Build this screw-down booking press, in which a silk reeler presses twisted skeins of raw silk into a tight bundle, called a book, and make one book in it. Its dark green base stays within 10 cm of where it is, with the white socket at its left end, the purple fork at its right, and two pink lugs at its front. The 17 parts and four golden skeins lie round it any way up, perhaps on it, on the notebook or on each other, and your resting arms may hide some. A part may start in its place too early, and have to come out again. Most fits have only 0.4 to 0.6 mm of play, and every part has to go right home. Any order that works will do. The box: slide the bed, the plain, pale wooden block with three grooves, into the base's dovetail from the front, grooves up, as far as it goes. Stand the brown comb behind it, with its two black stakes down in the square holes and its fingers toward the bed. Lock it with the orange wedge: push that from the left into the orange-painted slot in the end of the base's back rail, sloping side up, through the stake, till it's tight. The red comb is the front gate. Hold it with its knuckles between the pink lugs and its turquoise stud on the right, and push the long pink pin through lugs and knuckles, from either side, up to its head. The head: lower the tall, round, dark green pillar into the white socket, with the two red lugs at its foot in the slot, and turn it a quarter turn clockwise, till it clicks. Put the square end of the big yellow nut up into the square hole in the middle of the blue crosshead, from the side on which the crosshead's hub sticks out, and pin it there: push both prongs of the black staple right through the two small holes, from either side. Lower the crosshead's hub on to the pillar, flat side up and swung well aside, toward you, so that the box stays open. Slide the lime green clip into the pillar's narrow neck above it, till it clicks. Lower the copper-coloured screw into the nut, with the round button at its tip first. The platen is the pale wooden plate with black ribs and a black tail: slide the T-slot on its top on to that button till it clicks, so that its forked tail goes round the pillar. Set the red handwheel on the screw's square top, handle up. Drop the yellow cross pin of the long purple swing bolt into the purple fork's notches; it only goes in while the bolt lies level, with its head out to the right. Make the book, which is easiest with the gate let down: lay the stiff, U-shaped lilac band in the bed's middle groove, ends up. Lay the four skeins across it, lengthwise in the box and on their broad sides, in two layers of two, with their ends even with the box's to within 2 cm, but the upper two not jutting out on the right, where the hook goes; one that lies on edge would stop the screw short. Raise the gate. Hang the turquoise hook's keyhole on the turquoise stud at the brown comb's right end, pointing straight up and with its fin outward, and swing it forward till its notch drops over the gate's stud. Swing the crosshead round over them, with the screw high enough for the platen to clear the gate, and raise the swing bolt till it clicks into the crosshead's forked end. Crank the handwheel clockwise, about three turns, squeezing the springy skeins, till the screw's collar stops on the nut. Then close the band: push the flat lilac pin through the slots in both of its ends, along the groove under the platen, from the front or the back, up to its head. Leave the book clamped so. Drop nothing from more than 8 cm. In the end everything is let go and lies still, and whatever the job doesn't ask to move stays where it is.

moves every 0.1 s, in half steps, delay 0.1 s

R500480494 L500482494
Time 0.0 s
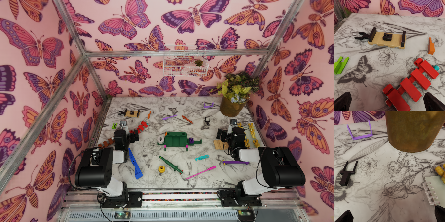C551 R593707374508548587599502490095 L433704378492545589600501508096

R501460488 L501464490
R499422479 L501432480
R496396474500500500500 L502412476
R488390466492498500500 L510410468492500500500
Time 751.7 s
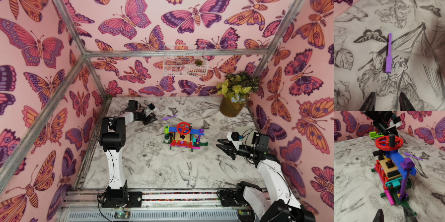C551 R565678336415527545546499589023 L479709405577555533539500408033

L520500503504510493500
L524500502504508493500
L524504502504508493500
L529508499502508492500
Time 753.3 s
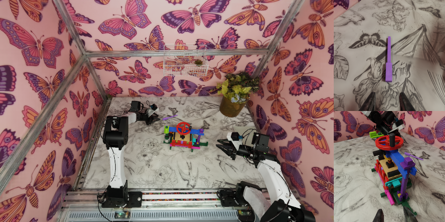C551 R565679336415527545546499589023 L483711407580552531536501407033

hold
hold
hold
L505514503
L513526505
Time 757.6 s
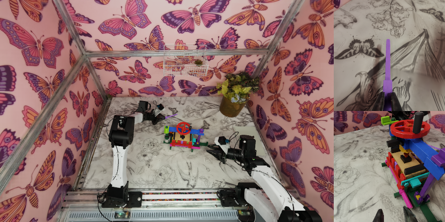C551 R553688333414535538541503591023 L493713409580553530536498407011

R457526532502514492500 L445432442504484499490
R474514530503514495500 L456448464504486499490
R483502533507514496500 L458446469509486498490
R486496531509514498500 L456446462509484498490
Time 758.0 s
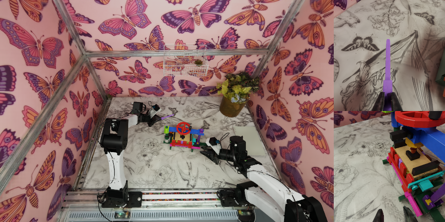C551 R546693334416540537542504591023 L486706401577553534541498409011

R479504526507510498500 L447446443507482498490
R482504520505508497500 L458444464511486499490
R493494521506508500500 L457442468513486499490
R501486521510508502500 L455448459511484499490
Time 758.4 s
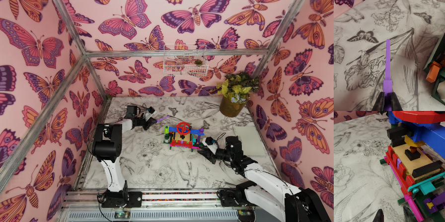C551 R544696335418543539544503590023 L479702393575553540548498412011

R502484517510506502500 L445454440506482500490
R500486515508504502500 L457456460507486498490
R501488513508502502500 L458454462509486498490
R499488510506502501500 L456460454504486499490
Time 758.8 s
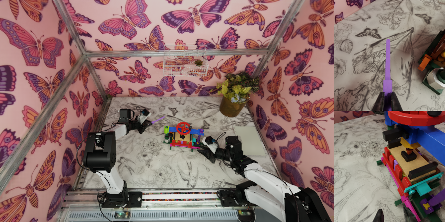C551 R544695336419542541546502589023 L472697385571553546554500416011

R500492508 L447462435502482499490
R501494504 L459462452504486499490
R500496502 L459464450504488499490
L456470445500486498490
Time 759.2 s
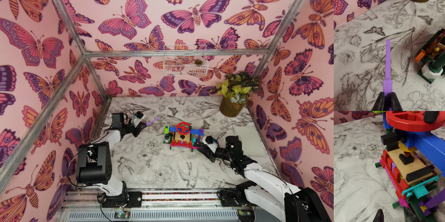C551 R544694337419541543547500588023 L464691378568551553561502421011

L448472429499484498490
L463472443500490498490
L467472442500492498490
L466476438499492498490
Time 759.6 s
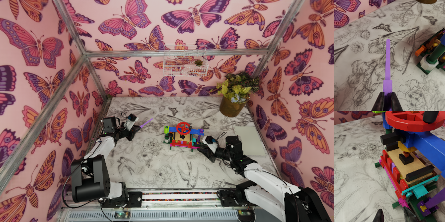C551 R544694337419541543547500588023 L455687371562552559568502427011

L456476423499490498490
L471476437501494496490
L485480430501494496490
L494486418500490494490
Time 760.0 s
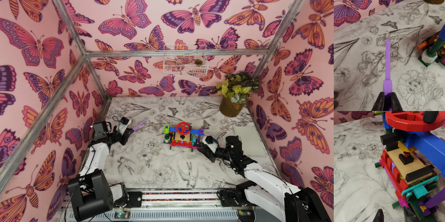C551 R544694337419541543547500588023 L447683363556552565575504433011

L495486408500486494490
L520490414500484494490
L552506425498484493490
L563520438494484492490
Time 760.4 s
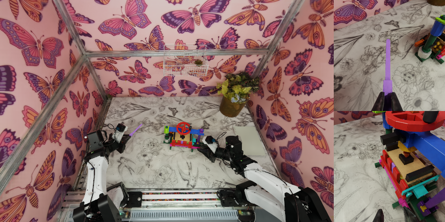C551 R544694337419541543547500588023 L446680351550550571580506440011

L564526452494478492490
L555524469494472492490
L537520483495472495490
L527516492497468495490
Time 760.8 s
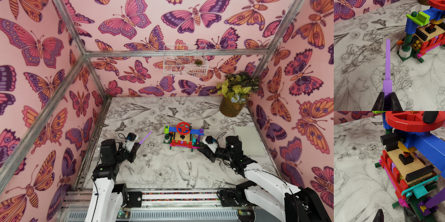C551 R544694337419541543547500588023 L461684340551550570580504439011

L523512498501464496490
L539512492503466495490
L539510492505464495490
L533506498508456494490
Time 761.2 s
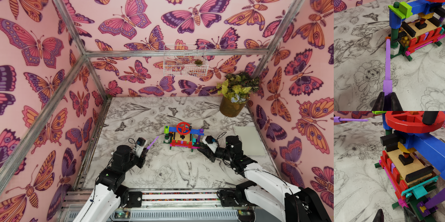C551 R544694337419541543547500588023 L473689334548554569581502442011

L532504502510452492490
L537506501511450490490
L539504502511448488490
L533494507514450485490
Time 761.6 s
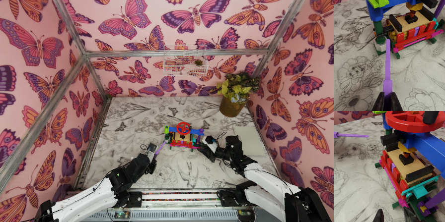C551 R544694337419541543547500588023 L482694329541557571585505447011

L540484506516452479490
L553470503519454474490
L560466501518458471490
L566472494517462473490
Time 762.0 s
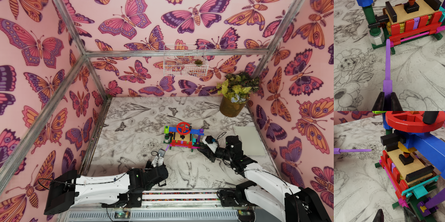C551 R544694337419541543547500588023 L491700325528558577591511459011

L564478492515462475490
L566486484514464479490
L565492481511466482490
L554496483510468484490
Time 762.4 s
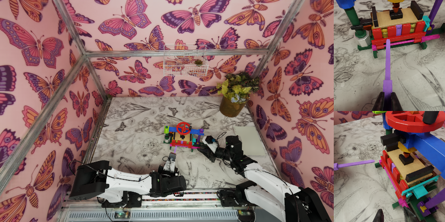C551 R544694337419541543547500588023 L505701322521554581595506471011

L541498486511472488490
L518494494510476492490
L504498509512482495490
L499500520511486497490
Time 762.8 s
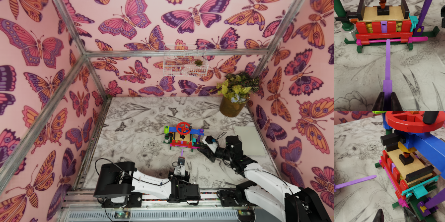C551 R544694337419541543547500588023 L514703318516554583598501481011

L500502525513488499490
L503494528511492499490
L504484532511492497490
L502478532512494495490
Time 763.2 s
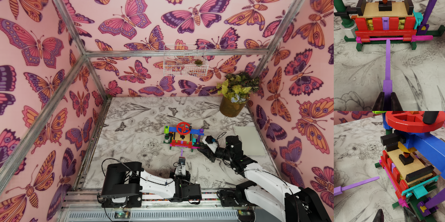C551 R544694337419541543547500588023 L515706320513553584599502484011

L501480529511496497490
L501480527511498499490
L497482526510498501490
L495484521510498502490
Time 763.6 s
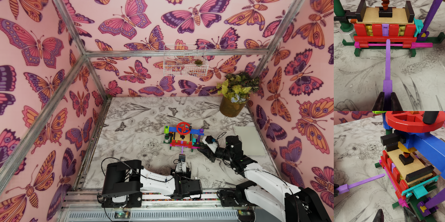C551 R544694337419541543547500588023 L516705323513552584599499486011

L492486515507498504490
L491488510507498504490
L489490510507498504490
L490488508508498502490
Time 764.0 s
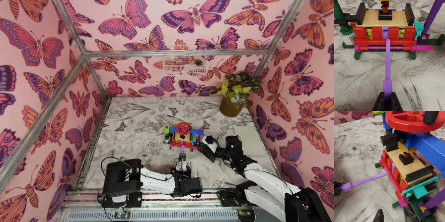C551 R544694337419541543547500588023 L516705324513552585599500485011

L490490508508498502490
L490490508508498502490
L490490506506498501490
L493492504
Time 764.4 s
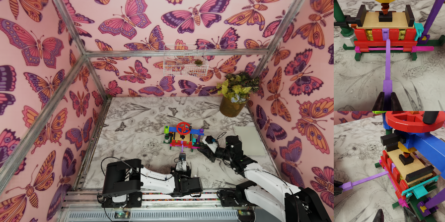C551 R544694337419541543547500588023 L516705325512551585599501485011

L495492503
L498494501
L498496500
L500498500
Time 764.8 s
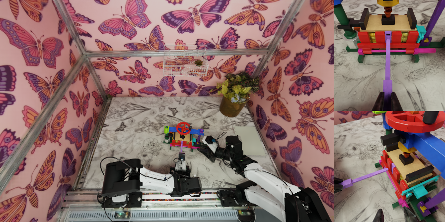C551 R544694337419541543547500588023 L515704326511549586599502486011

hold
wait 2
L503502505
L504502509499498498490
L503502511
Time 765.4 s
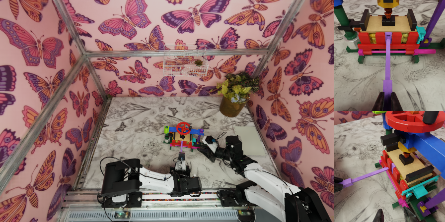C551 R544694337419541543547500588023 L515703326511549587599501486011

L503504511
L505504505
L506504501
L505506497
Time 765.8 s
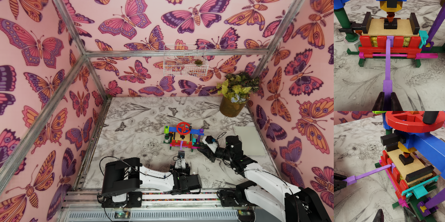C551 R544694337419541543547500588023 L515703328510548587599500488011

L505506497
L505506497
L505506497
L505506497
L503506497
L503506497
L503506497
L502506499
L502504499
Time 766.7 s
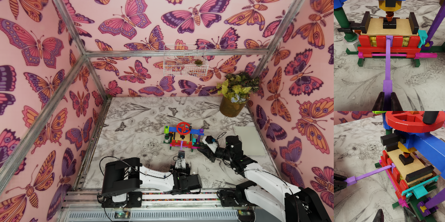C551 R544694337419541543547500588023 L515703328511549587599500487011

L502504499
hold
hold
L501502504
L502502507
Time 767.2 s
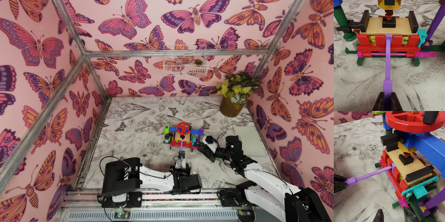C551 R544694337419541543547500588023 L516704328511549586599500487011

L502502509500502502490
L503502513
L502500515
L500502515
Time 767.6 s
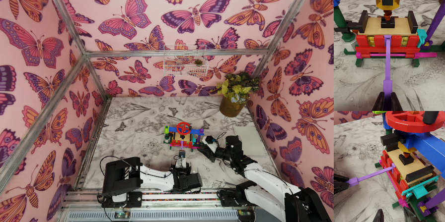C551 R544694337419541543547500588023 L516704329511550586599501486011

L500502515
L502502517
L501502513
L500504506
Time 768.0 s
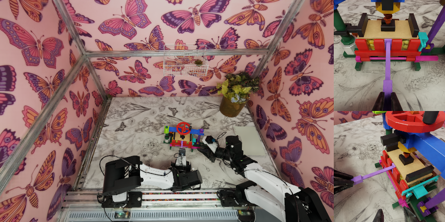C551 R544694337419541543547500588023 L516703331511550586599501487011

L500504502
L500504500
L500504500
L500504500
hold
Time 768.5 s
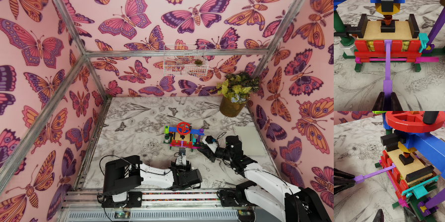C551 R544694337419541543547500588023 L516704332511550586599501486011

hold
L500502506
L501502513
L502502515
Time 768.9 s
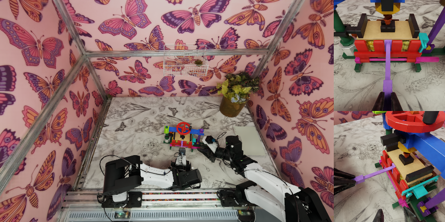C551 R544694337419541543547500588023 L516704332511549586599501486011

L502500515
L502500515
L501500513
L502500515
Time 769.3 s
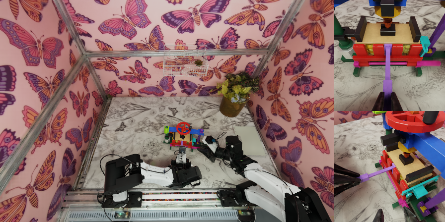C551 R544694337419541543547500588023 L517704335511549586599501486011

L502502515
L502502515
L502500515
L502500515
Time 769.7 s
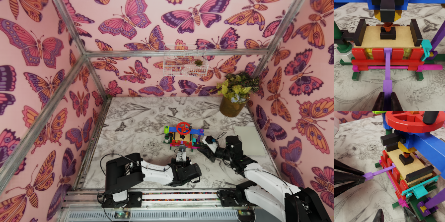C551 R544694337419541543547500588023 L517704337511549586599501486011

L502500515
L502500515
L502500517
L502500515
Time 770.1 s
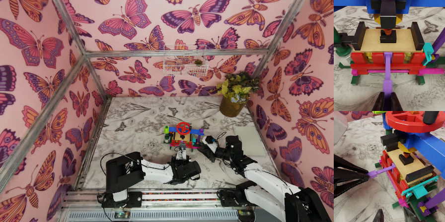C551 R544694337419541543547500588023 L517704339512549586599501486011

L504500516
L504500517
L504500516
L504500517
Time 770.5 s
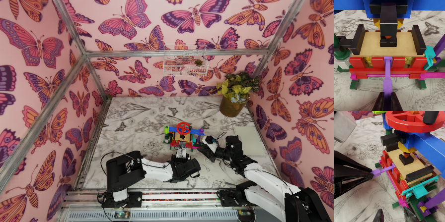C551 R544694337419541543547500588023 L517704341512549586599501486011

L504500517
L504500517
L504500517
L504500517
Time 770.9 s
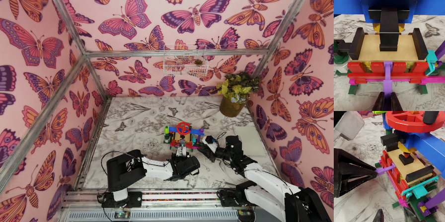C551 R544694337419541543547500588023 L518704344512549586599500486011

L505500520
L505500520
L505500520
L505500520
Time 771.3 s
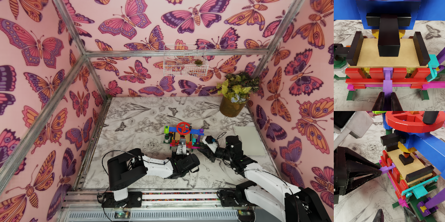C551 R544694337419541543547500588023 L518704346512549586599501486011

L505500522
L504500524
L500500500500500500490
L500500500
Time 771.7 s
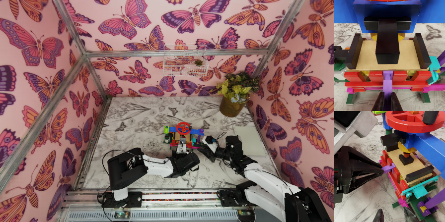C551 R544694337419541543547500588023 L518703348512549586599501486011

L499500496
L497500497
L496500493500498500508
L497500489
L497500495
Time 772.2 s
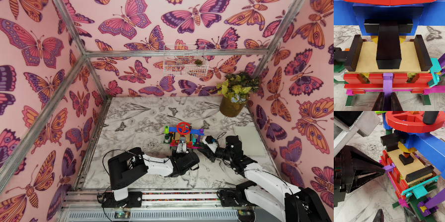C551 R544694337419541543547500588023 L518703348512549586599501486012

L498500501
L497500503
L498500510
L501500513
L503500513
L501498511
L502498509
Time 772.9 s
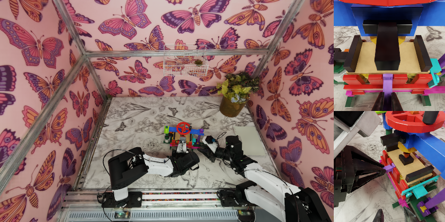C551 R544694337419541543547500588023 L518703348512549586599501486012

L502498509
L502500509
L502500509
L502498507
